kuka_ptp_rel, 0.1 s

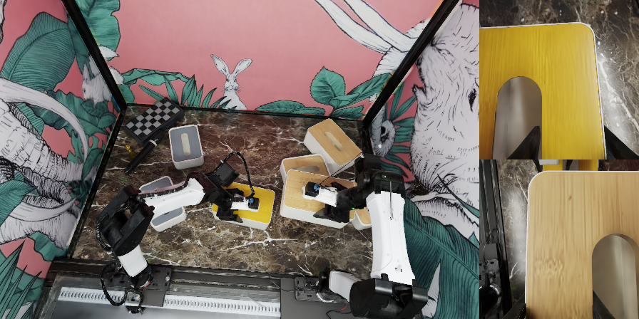R joints -7 74 74 -90 -30 -88, 205 -243 229, 7 49 -87, 99 -15 0, 46. L joints -42 101 63 -30 28 51, 225 -14 80, -9 -57 -81, -99 17 -1, 58. Camera -94 -4 988, 51 1 -86, 6 -100 3

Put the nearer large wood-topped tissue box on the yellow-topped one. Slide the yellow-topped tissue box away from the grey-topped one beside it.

R: GRIP(0.0)
L: PTP_REL {A1 0.61, A2 -1.04, A3 0.86, A4 -2.33, A5 0.23, A6 0.64}
L: GRIP(58.7)
